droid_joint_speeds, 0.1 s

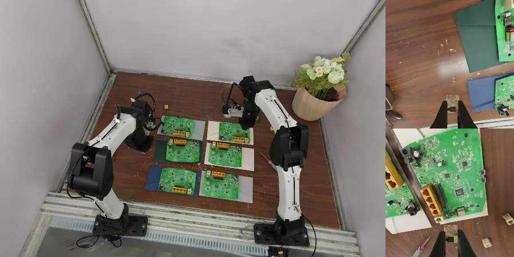R joints 16 132 123 -78 1 -54, 432 -182 85, -1 -1 -100, 94 -33 -1, 15. L joints -11 95 70 -65 0 7, 286 255 87, -1 0 -100, -30 -95 0, 15. Camera -149 36 959, 54 2 -84, 5 -100 2

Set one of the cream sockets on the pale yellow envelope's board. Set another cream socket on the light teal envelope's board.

[0.27, 0.01, -0.04, 0.01, -0.01, -0.20, 0.87, -0.09, 0.23, 0.27, -0.04, 0.00, -0.78, 0.87]
